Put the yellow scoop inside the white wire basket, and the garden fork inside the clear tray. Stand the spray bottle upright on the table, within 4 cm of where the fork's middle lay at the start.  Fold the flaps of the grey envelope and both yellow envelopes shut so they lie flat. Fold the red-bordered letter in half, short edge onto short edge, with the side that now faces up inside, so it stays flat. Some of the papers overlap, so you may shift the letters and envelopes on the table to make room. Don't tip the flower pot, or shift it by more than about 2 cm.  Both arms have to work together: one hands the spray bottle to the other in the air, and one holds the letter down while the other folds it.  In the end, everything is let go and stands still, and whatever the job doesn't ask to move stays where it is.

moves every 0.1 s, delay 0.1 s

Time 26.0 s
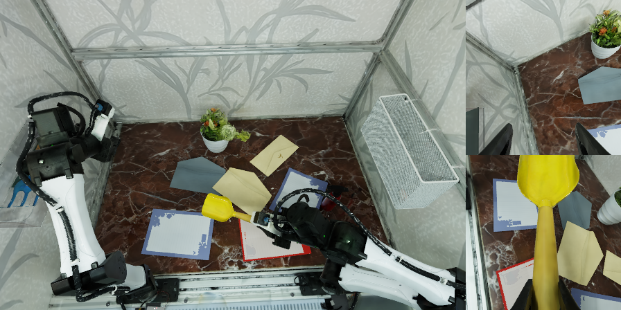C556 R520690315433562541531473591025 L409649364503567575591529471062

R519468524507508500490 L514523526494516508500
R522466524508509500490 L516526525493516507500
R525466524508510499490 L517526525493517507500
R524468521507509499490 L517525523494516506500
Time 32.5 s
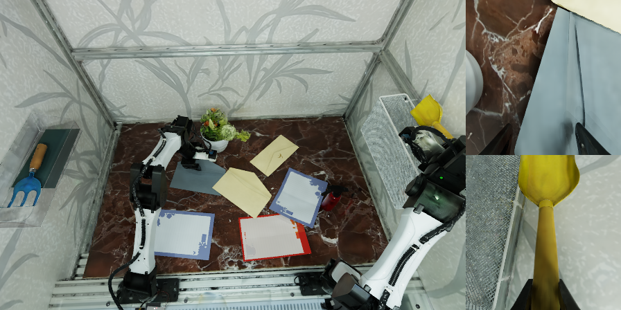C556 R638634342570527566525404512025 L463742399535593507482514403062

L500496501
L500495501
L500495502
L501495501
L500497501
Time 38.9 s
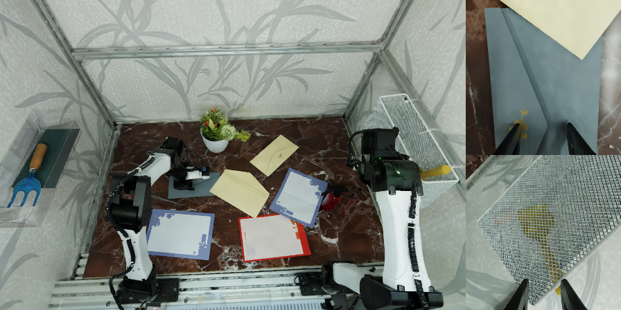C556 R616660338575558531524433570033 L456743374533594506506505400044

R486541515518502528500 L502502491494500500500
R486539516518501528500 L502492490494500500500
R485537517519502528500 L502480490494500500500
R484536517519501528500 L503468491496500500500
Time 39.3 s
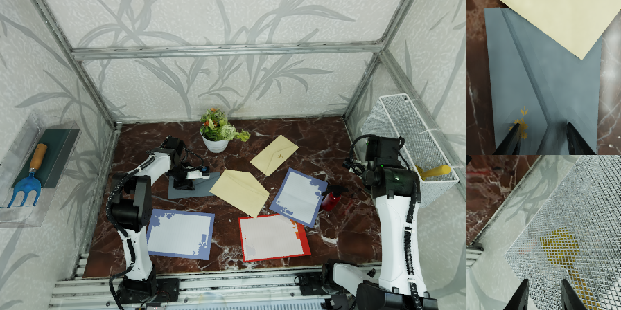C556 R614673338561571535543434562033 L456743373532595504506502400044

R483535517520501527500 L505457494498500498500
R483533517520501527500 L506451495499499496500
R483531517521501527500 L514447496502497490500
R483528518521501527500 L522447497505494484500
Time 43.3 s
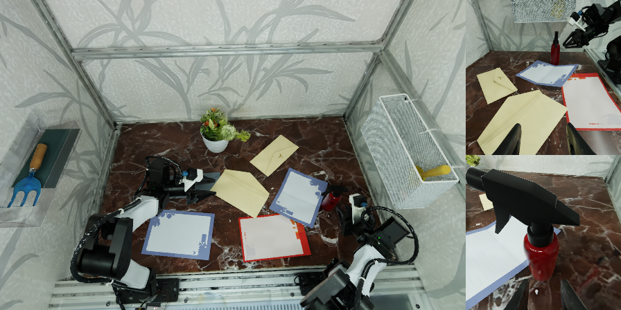C556 R596721338479545587597501523033 L482705351598518512512501401044

R500501501500501500540
R500501503500501500540
R497503513502500500530
R497503521503501500508
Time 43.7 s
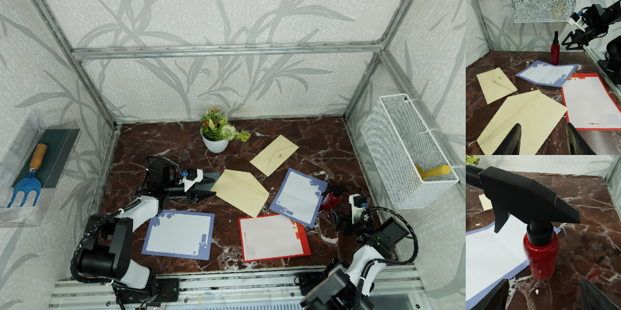C556 R595722339479544587597502523075 L482705351598518512512501401044

R497504525504501499505
R503501524504504498500
R508496522505506497500
R509494519505506496500
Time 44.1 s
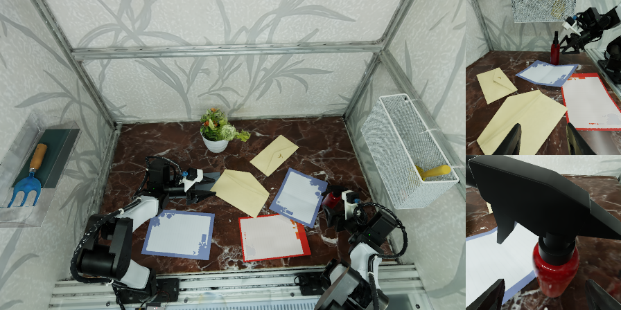C556 R591725344474543586596505526080 L482705351598518512512501401044

R509493517506506496500
R509495512504505497500
R508496511503504497500
R507495511503504497500
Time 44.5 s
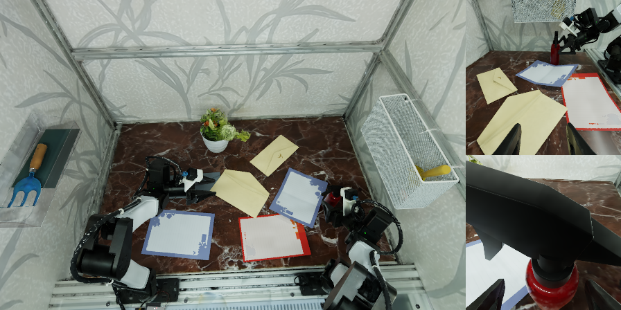C556 R592725348476540588597504524080 L482705351598518512512501401044

R504497512503503497500
R504497511503503497500
R505497508503503497500
R506496506502504497500
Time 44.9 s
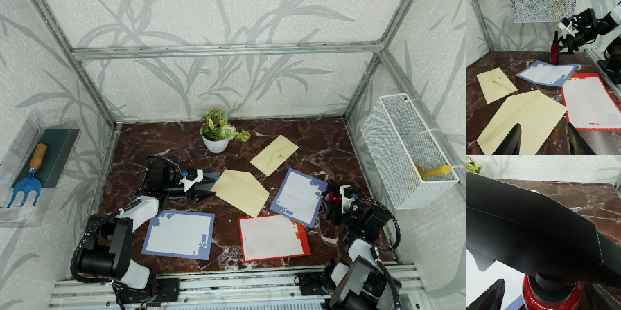C556 R591725350476539589597504524080 L482705351598518512512501401044

R506496505502503497500
R506497504501503497500
R505497503501503498500
R505498503501503498500
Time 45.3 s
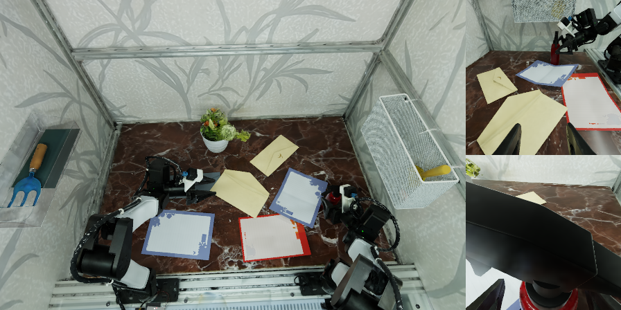C556 R591725351477538590597503524080 L482705351598518512512501401044

R504498502501502498500
R503498502
hold
hold
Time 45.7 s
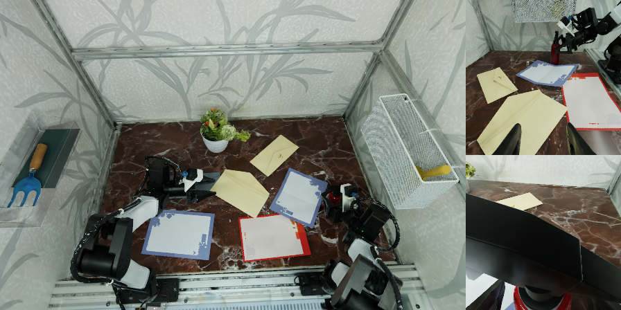C556 R593724351480538590598501522080 L482705352598518512512501401044

hold
hold
R499500500500500500460 L500500500499500500537
R500500500500500500460 L500500500499500500537
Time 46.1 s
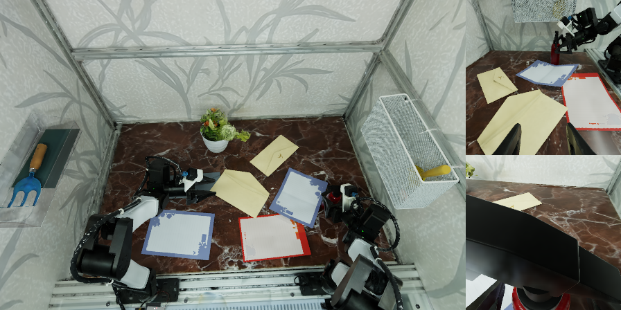C556 R593724351480538590598501521071 L482705352598518512512501401053

R500500500500500500466 L500500500499500500521
R500500500500500500486
R500500500500500500486
R500500500500500500486
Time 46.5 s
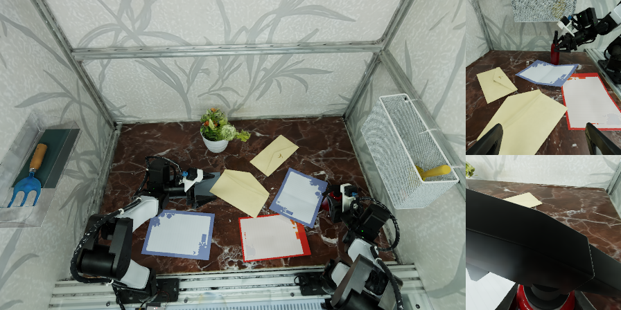C556 R592724351480538590598501521043 L482705351598518512512500401082

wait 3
R500499500
R499499500
R492486500
R485473499
R483466500
R484464501499500501490
R483469500495501503490
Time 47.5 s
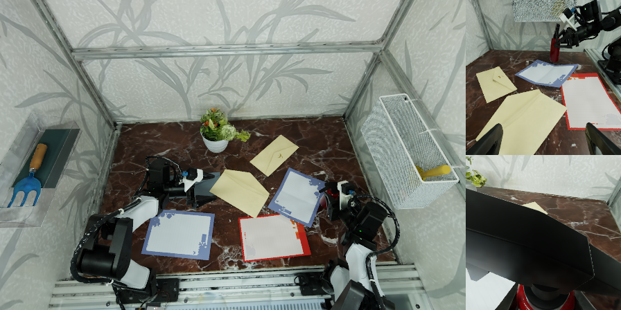C556 R587714352478534592597497524043 L482705351598518512512500401082

R483476499494501504490
R479475502494495502490
R476477505493490500490
R477478506494488499490
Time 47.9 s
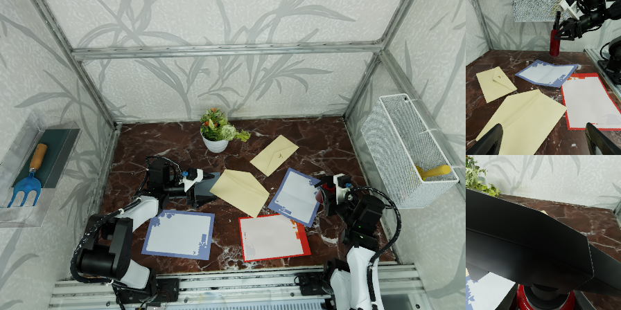C556 R579705352472537589595499530043 L482705351598518512512500401082

R474479506495485497490
R472482506495483496490
R467479506496479496490
R464477507498476496490
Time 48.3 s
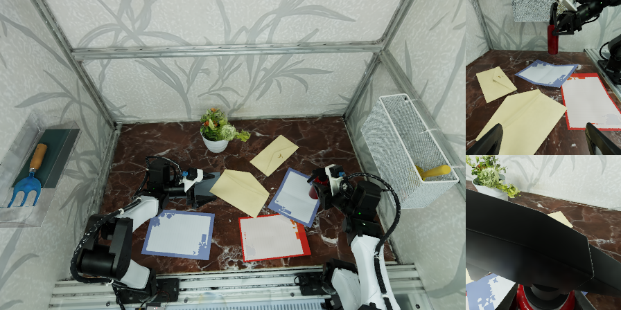C556 R572701355462543582591500542043 L482705351598518512512500401082

R462478505499475496490
R460480504499474497490
R459481502499473498490
R459482501500473498490
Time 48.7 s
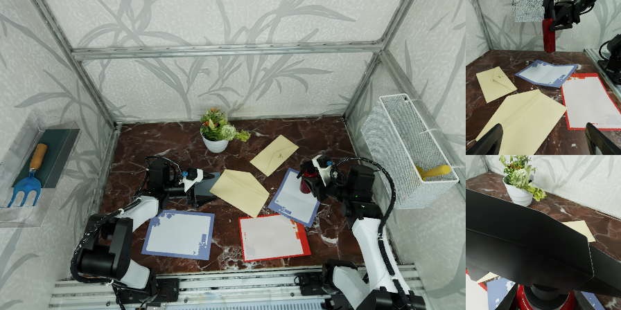C556 R562695358446547570579500561043 L482705351598518512512500401082

R458483499500472499490
R457485498501472499490
R457486497501472500490
R456488496501473501490
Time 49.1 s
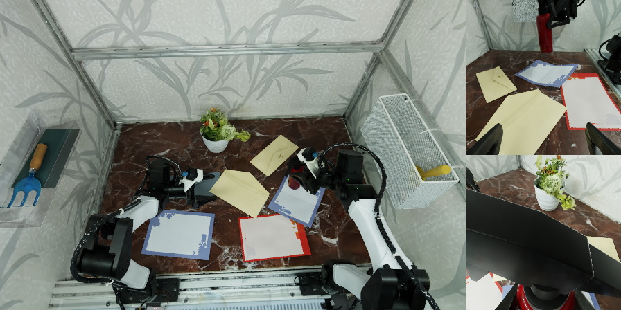C556 R548692360430550551559499581043 L482705351598518512512500401082

R456490494501473502490
R457491493501473503490
R458493492501473504490
R458493492502474504490
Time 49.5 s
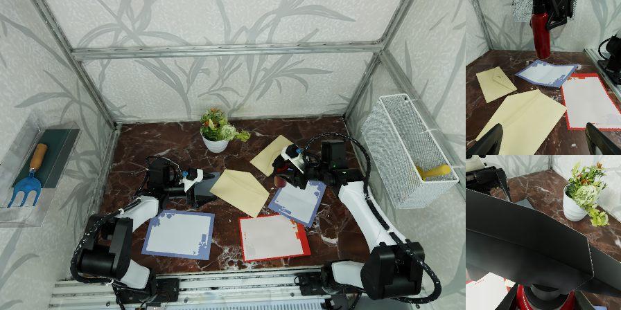C556 R535692361419550532537501593043 L482705351598518512512500401082

R458495490502474505490 L501500500
R458496489502474505490 L502500500501501500500
R459498488501475506490 L514503503501505500500
R460500487501476507490 L526505505501509500500
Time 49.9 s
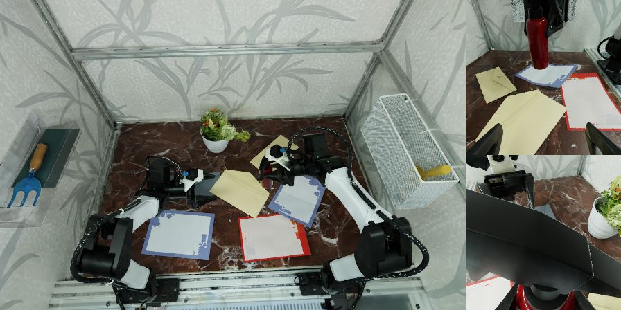C556 R522693359413548512515501599043 L483705351598518511511501401082

R462502485500477507490 L534509506500509500500
R465502485500478507490 L533512503499507500500
R474498488500483507490 L522510502499503500500
R479497488500485507490 L517507505
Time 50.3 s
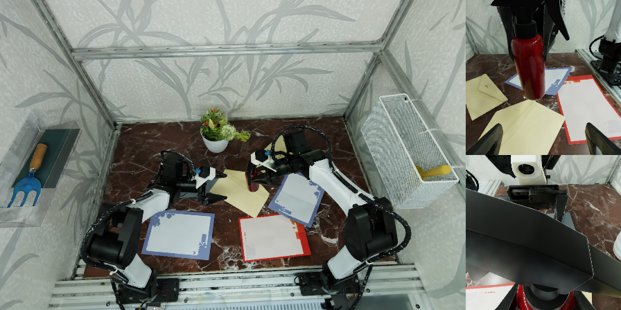C556 R511697357411546495495502600043 L494707352598518500500500400082

R482496489500487507490 L515505507
R482496490499488506490 L515506507
R483497490499489506490 L514507506
R487496490498491505490 L511507506
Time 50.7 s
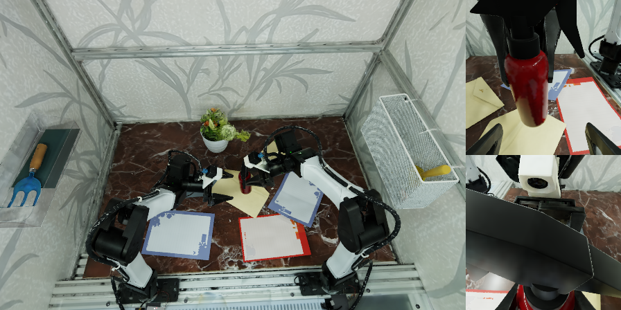C556 R506699355411543487486501599043 L499707352598518500500500400082

R489495491499491505490 L509507506
R489494492499492505490 L508507506
R489495493498492505490 L509507506
R489496492498492505490 L509507506
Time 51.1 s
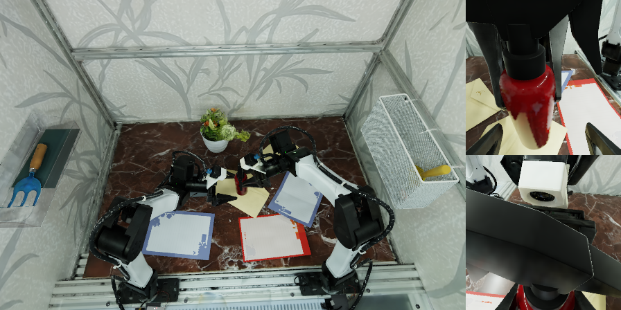C556 R503699354411542483481500598043 L502707352598518500500500400082

R492496493497493505490 L506506506
R495494493498494504490 L503506505
R497493494498495504490 L501506505
R497492494498496504490 L501506505
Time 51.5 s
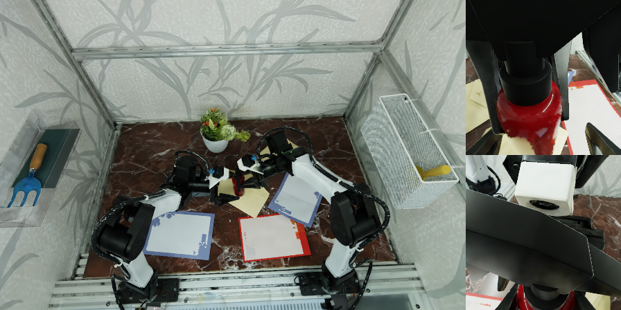C556 R502700354411542481478500598043 L503707353598518501500501400082

R497493494497496504490 L501506505
R498493494497496504490 L501506504
R498494495497497503490 L501506503
R499496496498498502490 L500503502
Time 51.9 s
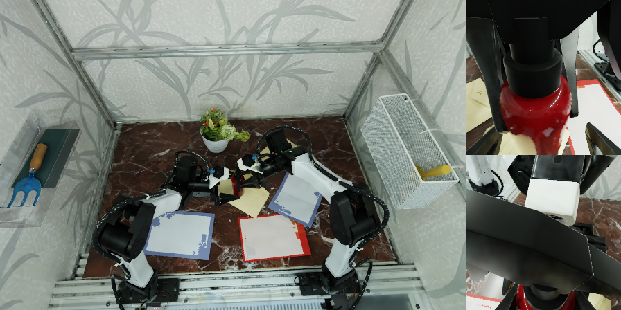C556 R501699353411539478476500597043 L503709353598518502502500400082

R500498497
hold
hold
hold
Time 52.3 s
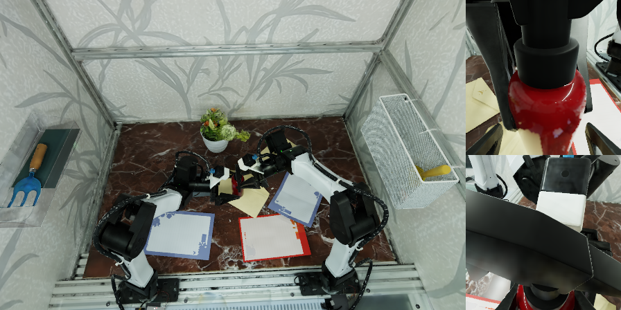C556 R501698352411538476475502597043 L503709354598518502502501400082

hold
L500501499500501500460
L500501498500501500460
L500501498500501500464
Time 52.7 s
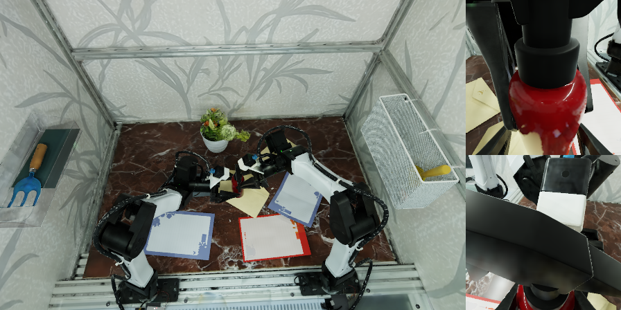C556 R501698352411538476475501597043 L503709353598518502501501400055

L500501499500500500484
L500501500500499500485
L500501500500499500485
L500501500500499500485
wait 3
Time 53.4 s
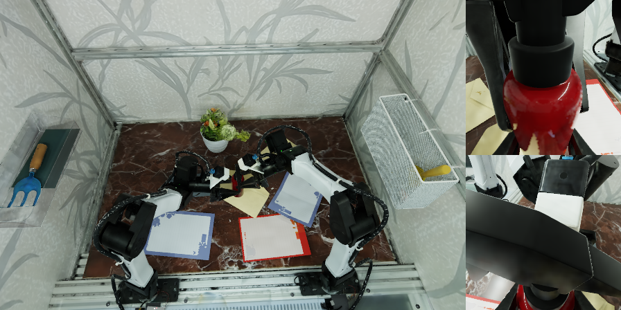C556 R501698352410538476475501597043 L503709353598518501501500400044

hold
hold
hold
hold
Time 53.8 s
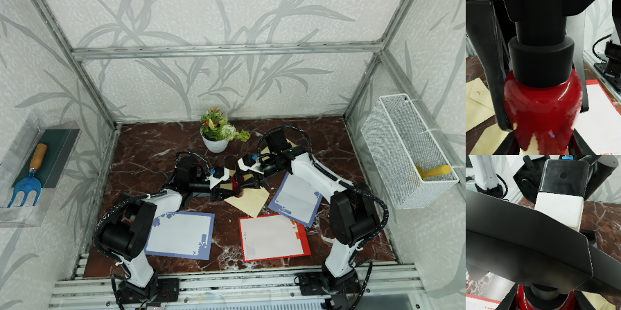C556 R501698352411538476475501597043 L503709353598518501501500400044

R500501501500500500520
R500501501500500500520
R500501501500500500516
L499500497
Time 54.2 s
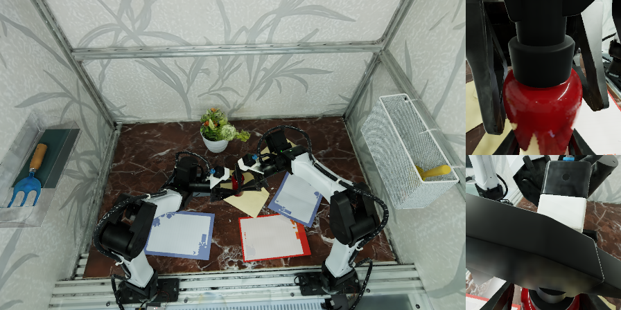C556 R501698352411538476475501597061 L503709354598518503503501400044

L499500496
L499500496
R503499501 L500499497
R506497502 L500499497
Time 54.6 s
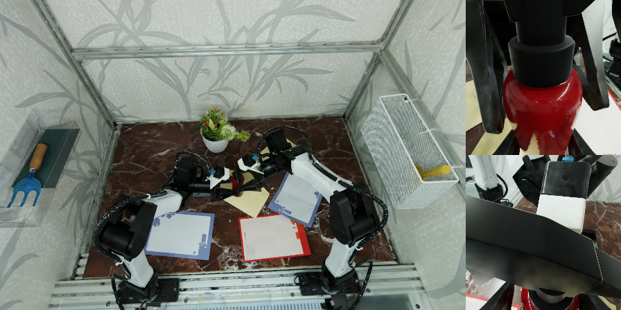C556 R501698352411538476475502597062 L503709354598518503503500400044

R517493504 L492499496
R528489505 L485499495
R534497500501499494500 L476499494500499500490
R534506491501496488500 L469496496500496500490
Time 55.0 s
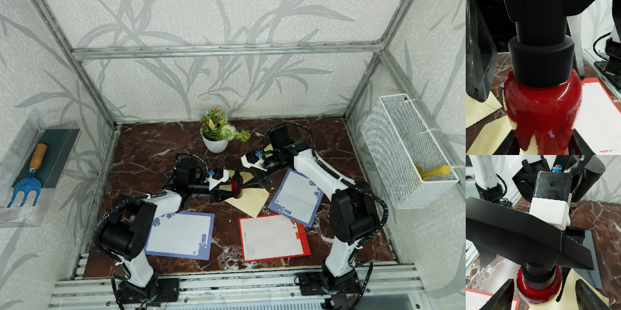C556 R507695356411539478476500597062 L501711352598519502502499400044

R522522478501494481500 L467492499502490500490
R515535473502493475500 L468491501502486499490
R511542471503493472500 L471492503502482499490
R510544470504492470500 L473491510502479499490
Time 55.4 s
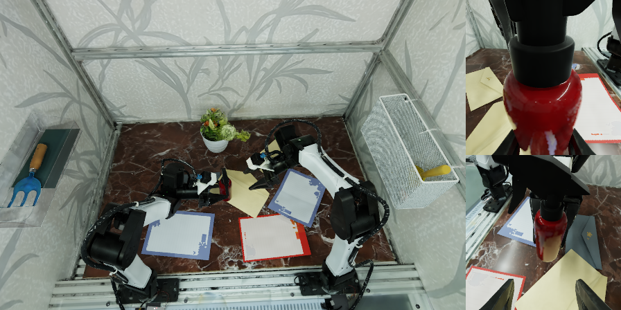C556 R511701352420555475472502596062 L490711350597519512513498401044

R514541472506493470500 L474488514503477499490
R518537475508494470500 L473486517503476499490
R522533477510494470500 L472487517503475499490
R524529479511494470500 L472488518502474499490
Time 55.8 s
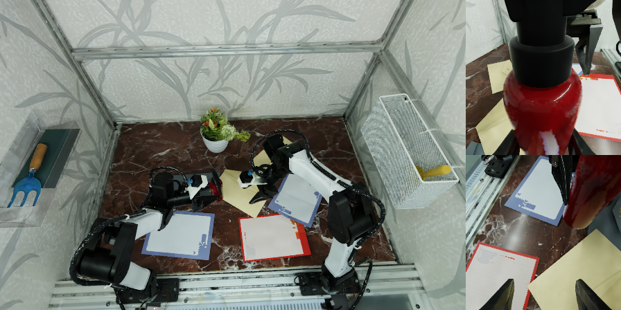C556 R513713344440575473465505593062 L483710351593519532532499405044

R527526482512495471500 L471489517502474498490
R529525483512495471500 L470489518502474498490
R532522486512496471500 L469489518502473498490
R532519489514496471500 L469488518502473498490
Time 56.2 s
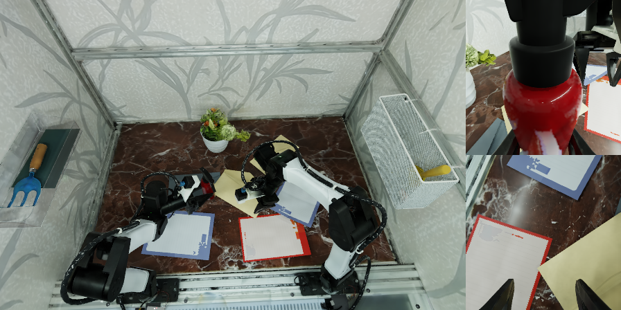C556 R516720340460589478460504591062 L476710352585520549550499413044

R533516491515496472500 L468488516503473498490
R535514492515495472500 L467488516503473498490
R534520497515496475500 L465489516502473498490
R534526500514496477500 L465489516502473498490
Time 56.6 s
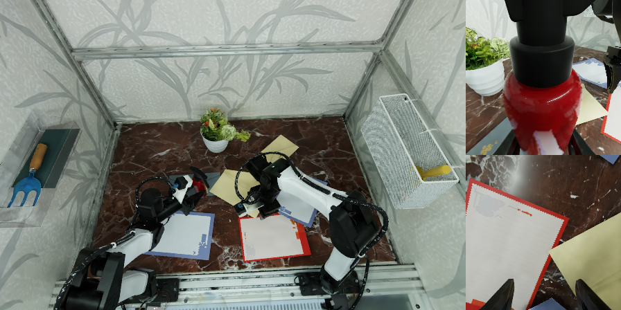C556 R523726336486598490454503589062 L468709354571520568569500428044

R530533502511498483500 L464490515502472498490
R524535506509499489500 L464494513501472498490
R517532508507500494500 L463497512500472498490
R512529508505500496500 L463497511500473498490
